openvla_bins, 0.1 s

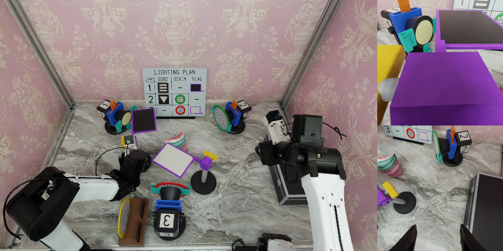R 245 72 713, -18 0 98, 96 -20 18, 55. L -217 104 921, -14 -45 88, 99 -12 9, 38. Camera 879, 1 -63 -77

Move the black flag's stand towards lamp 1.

128 127 128 129 128 127 149 128 128 128 128 128 128 104
